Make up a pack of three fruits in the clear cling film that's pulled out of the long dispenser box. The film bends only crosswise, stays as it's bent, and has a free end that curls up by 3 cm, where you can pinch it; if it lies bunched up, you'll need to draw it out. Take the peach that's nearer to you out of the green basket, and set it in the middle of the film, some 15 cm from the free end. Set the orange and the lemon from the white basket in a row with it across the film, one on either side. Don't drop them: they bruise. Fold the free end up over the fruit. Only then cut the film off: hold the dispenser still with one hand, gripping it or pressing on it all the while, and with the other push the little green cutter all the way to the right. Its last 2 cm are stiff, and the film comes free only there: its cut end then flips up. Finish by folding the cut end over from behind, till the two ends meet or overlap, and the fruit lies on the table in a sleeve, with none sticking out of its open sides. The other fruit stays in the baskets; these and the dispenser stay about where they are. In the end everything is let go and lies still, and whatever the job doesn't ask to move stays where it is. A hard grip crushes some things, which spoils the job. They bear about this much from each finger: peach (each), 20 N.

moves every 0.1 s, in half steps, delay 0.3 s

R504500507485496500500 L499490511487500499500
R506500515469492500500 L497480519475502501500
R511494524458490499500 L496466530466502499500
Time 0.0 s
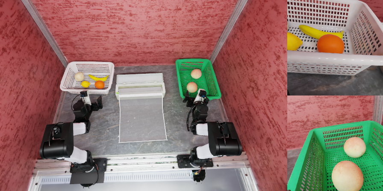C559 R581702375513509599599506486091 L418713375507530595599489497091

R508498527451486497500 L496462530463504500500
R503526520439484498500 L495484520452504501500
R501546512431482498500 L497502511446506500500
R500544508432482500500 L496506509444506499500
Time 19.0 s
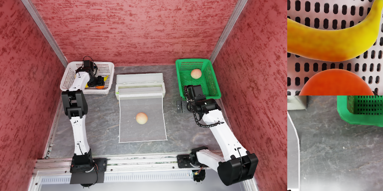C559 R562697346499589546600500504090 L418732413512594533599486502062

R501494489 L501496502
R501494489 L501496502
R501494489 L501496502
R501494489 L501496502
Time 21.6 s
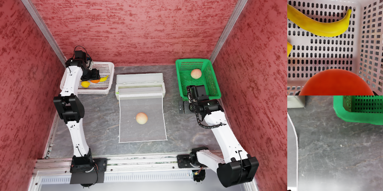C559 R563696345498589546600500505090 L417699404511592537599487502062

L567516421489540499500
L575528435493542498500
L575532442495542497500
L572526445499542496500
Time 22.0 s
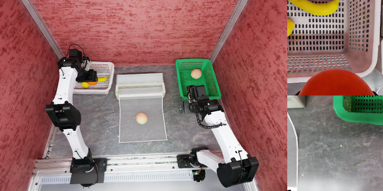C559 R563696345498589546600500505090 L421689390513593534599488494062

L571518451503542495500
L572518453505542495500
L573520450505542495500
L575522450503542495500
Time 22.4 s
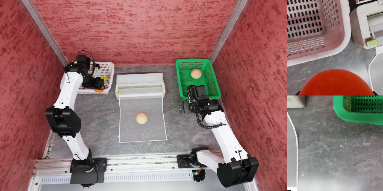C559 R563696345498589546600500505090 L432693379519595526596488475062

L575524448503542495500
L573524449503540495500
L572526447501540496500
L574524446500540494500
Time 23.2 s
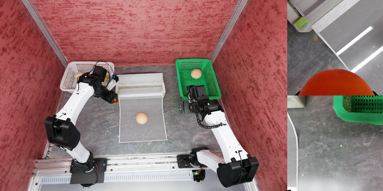C559 R563696345498589546600500505090 L456696359529594517578487438062

L566544446498538494500
L563556449498534494500
L560566454499532496500
L547578468500522494500
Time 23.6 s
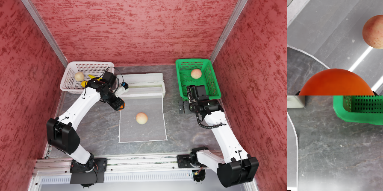C559 R563696345498589546600500505090 L467699350532594511564487424062

L536588482502514493500
L525592491502506493500
L523570500504504493500
L521562507504502493500
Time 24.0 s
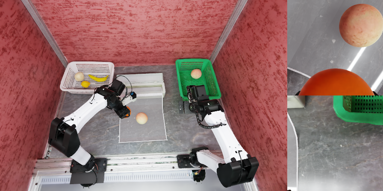C559 R563696345498589546600500505090 L474711342532595505554486417062

L515560508502502493500
L510566506
L506566500
L506562500
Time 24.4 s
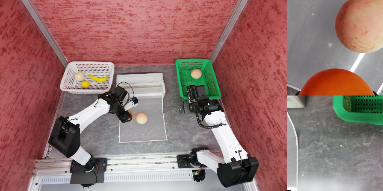C559 R563696345498589546600500505090 L475718342534594508553488416062

L504556499494500500500
L503552497494500500500
L502552493494500500500
L500552492492500500500
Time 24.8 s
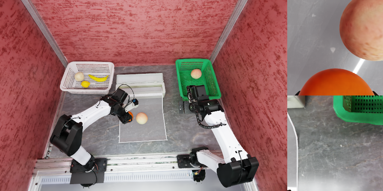C559 R563696345498589546600500505090 L476723343535593509553488416062

L499552490492500500500
L500548492492502500500
L499542490492502500500
L499538490492502500500
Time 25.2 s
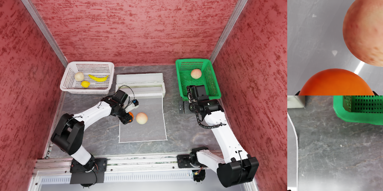C559 R563696345498589546600500505090 L476726343535593510553489416062

L499536488492502500500
L497536488490502501500
L496536487490502501500
L497530488492502500500
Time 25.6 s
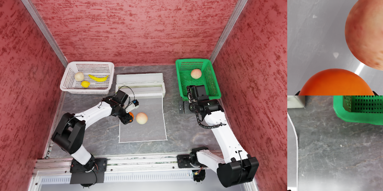C559 R563696345498589546600500505090 L477727344536593510553489416062

L500516492
L503502497
L504498501
hold
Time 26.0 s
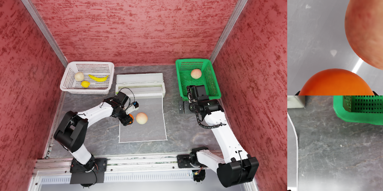C559 R563696345498589546600500505090 L476732342534594506553486416062

hold
hold
hold
L498500501499500502527
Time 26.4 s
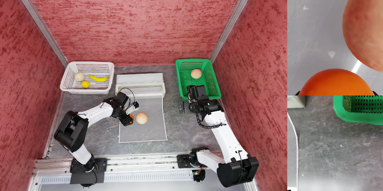C559 R563696345498589546600500505090 L477732342536593506552486416062

L498500501498498501527
L498500501498498501515
hold
hold
hold
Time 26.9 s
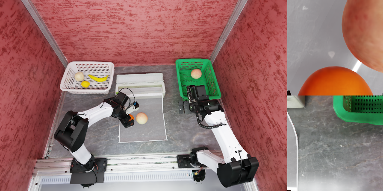C559 R563696345498589546600500505090 L477732342536593506552486416089

L487468499
L476438496
L452402507
L434374518
L425386529506494500500
L424416525505488505500
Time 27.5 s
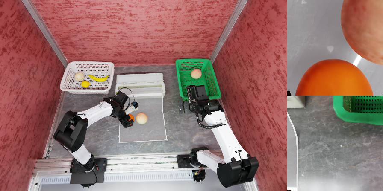C559 R563696345498589546600500505090 L475729341534594504553484416089

L425444521500482508500
L423458528500478508500
L421458545505474509500
L419464554507474510500
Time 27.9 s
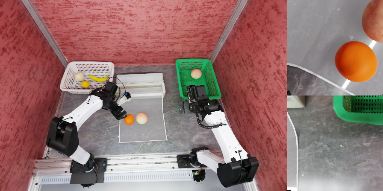C559 R563696345498589546600500505090 L465714348535593510558486420089

L444478536505482509500
L444488538503482510500
L437490542503480512500
L422484557505474511500
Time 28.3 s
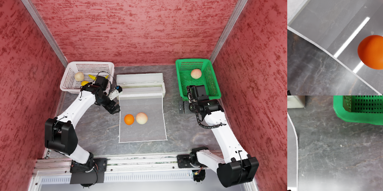C559 R563696345498589546600500505090 L454708355532594515568489428089

L440484544505480511500
L441486543505480511500
L438490544503478512500
L422488557505472511500
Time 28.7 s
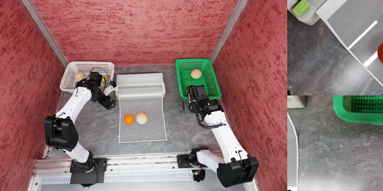C559 R563696345498589546600500505090 L445706362527594519576491435089

L436490545505476509500
L437492542505476509500
L436492547503474510500
L422490561505468511500
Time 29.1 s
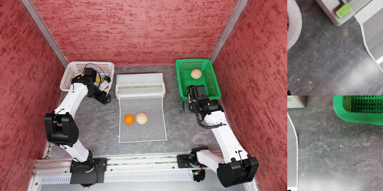C559 R563696345498589546600500505090 L436705370522595524583495444089

L436492545505474509500
L435494541505474509500
L434494545505474509500
L420494562505470511500
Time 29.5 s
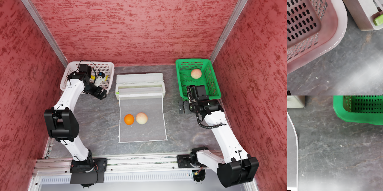C559 R563696345498589546600500505090 L429705377517595526588497452089

L436498545503474510500
L435500541503474510495
L433500544503472510495
L419498558505468511500
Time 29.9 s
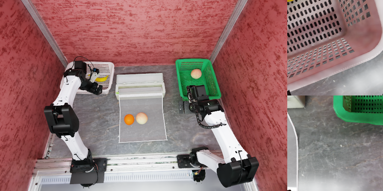C559 R563696345498589546600500505090 L420704384512595530593500462089

L433498544505474509500
L432502540503474510500
L431502542503472510500
L425502552505470511500
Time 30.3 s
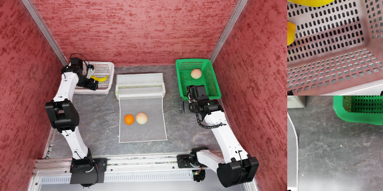C559 R563696345498589546600500505090 L412705392506594532596503473084

L434504539503472510500
L443512528500478508500
L455514525500484508500
L459516524500488508500
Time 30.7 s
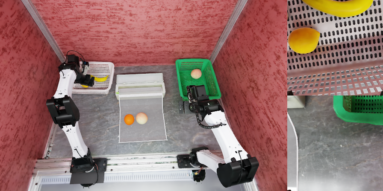C559 R563696345498589546600500505090 L404706399501594534598505483084

L460516520500490506500
L463512517502490506500
L464508514502490506500
L469504515502492506500
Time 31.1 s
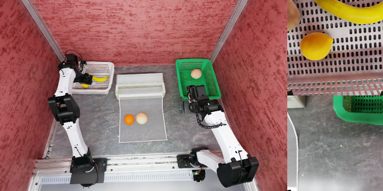C559 R563696345498589546600500505090 L399709403498594534599507488084

L469504517502492508500
L469506515502492506500
L470508511502492506500
L471504508502492506500
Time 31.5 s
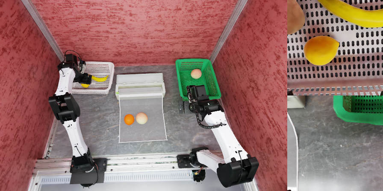C559 R563696345498589546600500505090 L397711406497594534599507490084

L476500505502492506500
L479496506502494506500
L479496506502494506500
L478496504502494506500
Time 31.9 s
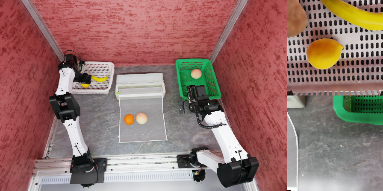C559 R563696345498589546600500505090 L396713406497594534599507490084

L482500501501494504500
L487500499
L494500502
hold
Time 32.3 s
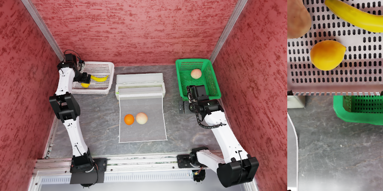C559 R563696345498589546600500505090 L394712407495594534599508492084

hold
hold
L498528515
L493552529
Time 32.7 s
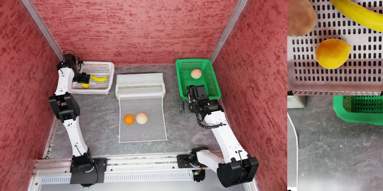C559 R563696345498589546600500505090 L393712407494594534599509494084

L491570536
L493556527
L494538524
L494518524507500502500
L494516524507500502500
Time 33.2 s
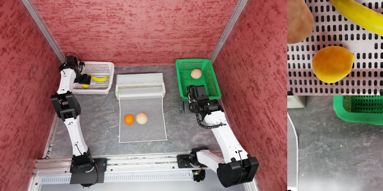C559 R563696345498589546600500505090 L392723410494595532599508493084

L495524520
L496524516
L498518515
L498512515
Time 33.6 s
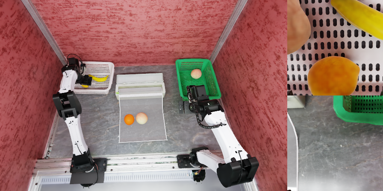C559 R563696345498589546600500505090 L391727413493594533599509494084

L498510515
L499510513
L499512511
L498506509502502499495
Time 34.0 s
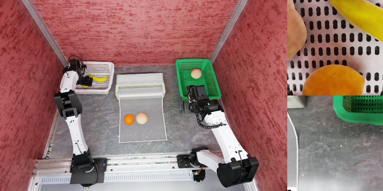C559 R563696345498589546600500505090 L391730414493594533599509494084

L500502506502502499495
L500498506502502499494
L499496504502502499494
L501496504502502499494
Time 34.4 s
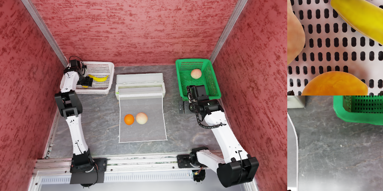C559 R563696345498589546600500505090 L391732415493594533599509494079

L501498504502502499494
L501498504502502499494
L501498502500502500494
L501498502500500500494
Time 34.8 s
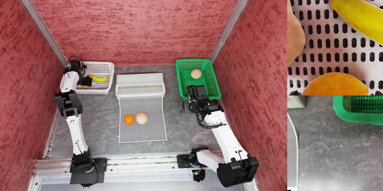C559 R563696345498589546600500505090 L391732415493594534599509494072

L500500500500500500494
L501502496498500501494
L501504496498500501494
L501504496498500501494
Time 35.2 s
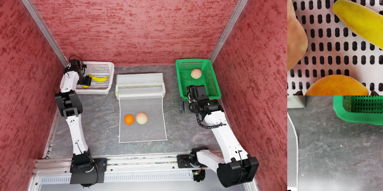C559 R563696345498589546600500505090 L391731416493593535599510494062

L501504496498500501494
L501504496498500501494
L503504495498500501494
L503504495498500499494
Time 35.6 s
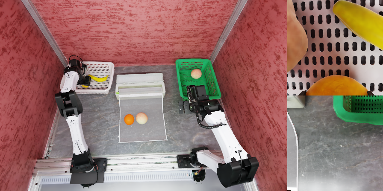C559 R563696345498589546600500505090 L391731416493593535599510494054

L503502497498500499495
L501502498498500501495
L501502498498500501507
hold
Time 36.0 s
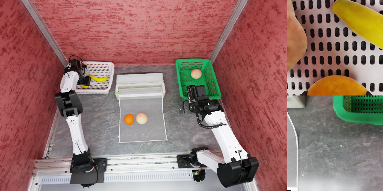C559 R563696345498589546600500505090 L391732416493594535599510494052

hold
hold
hold
hold
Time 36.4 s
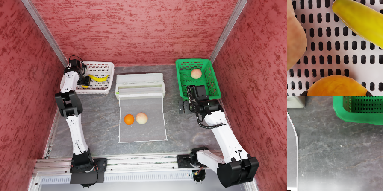C559 R563696345498589546600500505090 L391732416493594534599510494052

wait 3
L503468489
L506436476
L512394459
L518352447
L513364459508500500500
L531360456511504501500
L551372446508508500500
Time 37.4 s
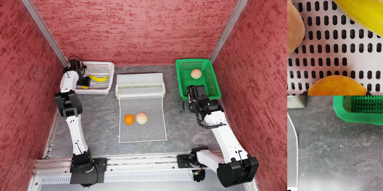C559 R563696345498589546600500505090 L392727411493595529599509494052

L572396438504516499500
L584410443504524501500
L586424449506528500500
L559442465506520500500
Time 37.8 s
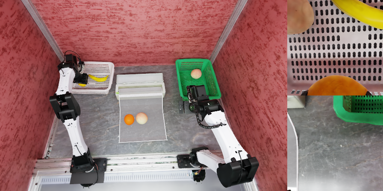C559 R563696345498589546600500505090 L397711404494595531599509491052

L559450467508520498500
L565452465508522498500
L582452459508528498500
L569446472512524497500
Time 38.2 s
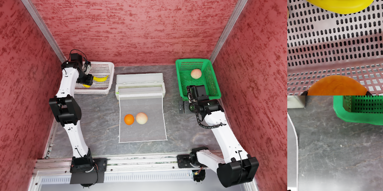C559 R563696345498589546600500505090 L407705398496595530597510480052

L574446473513524496500
L572450469512524497500
L582452460509526495500
L567452471511522495500
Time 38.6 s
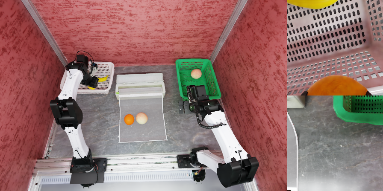C559 R563696345498589546600500505090 L417703393499596529595510470052

L570454468511524495500
L571458464509524495500
L581460457509526495500
L568460467509522495500
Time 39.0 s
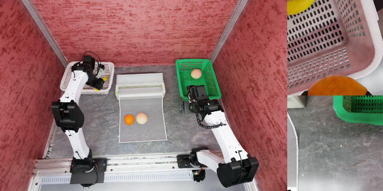C559 R563696345498589546600500505090 L427701388502596529591510459052

L569462464509522493500
L570464462509524493500
L580468453507526494500
L566466463509522493500
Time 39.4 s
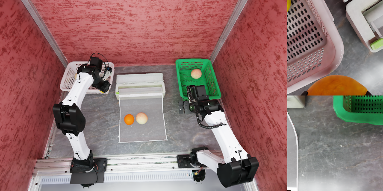C559 R563696345498589546600500505090 L438699383505596528585510449052

L570468462509522493500
L570472460509522493500
L579474455506526492500
L565472465508522492500
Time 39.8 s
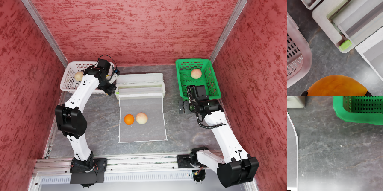C559 R563696345498589546600500505090 L450699378509596527578510438051

L566472467508522492500
L568476462508522492500
L579478457508526492500
L567476465508522492500
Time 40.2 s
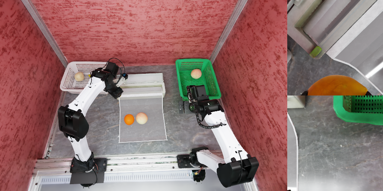C559 R563696345498589546600500505090 L460700372511596524571509430051

L568476467510522491500
L568480467507522490500
L579484462507524490500
L564482468507520490500
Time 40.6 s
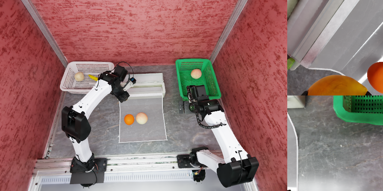C559 R563696345498589546600500505090 L471701367514597522562509422051

L568490467506522490500
L569496466504522491500
L581502463504526491500
L566502469502522491500
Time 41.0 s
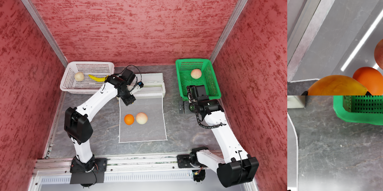C559 R563696345498589546600500505090 L480701361516596521553509416051

L571508470502522493500
L573510471500522494500
L586512466502526491500
L572502476504522491500
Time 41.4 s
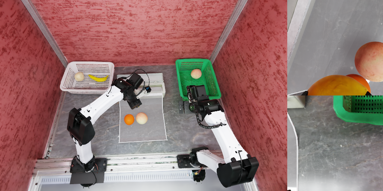C559 R563696345498589546600500505090 L489702356519596520545510411051

L572504476503522489500
L573508478503522489500
L584520474503526489500
L569514479501522489500
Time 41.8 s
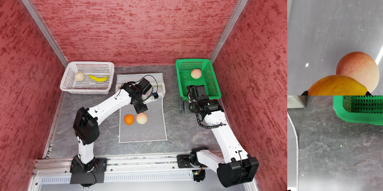C559 R563696345498589546600500505090 L499707350519597516533508406051

L561526481503516489500
L553534489503510487500
L553548487503508487500
L540550489501506489500
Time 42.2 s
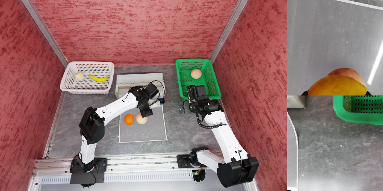C559 R563696345498589546600500505090 L508713346520597513523508403051

L532550489500504492500
L526538495501502489500
L515540496500500492500
L513540494498500492500
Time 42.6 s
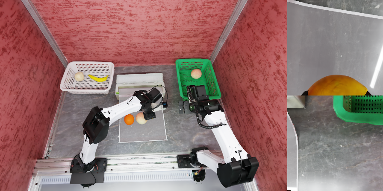C559 R563696345498589546600500505090 L512720346522597513521509403051

L510534493498500494500
L508528492
L506526490
L507524490
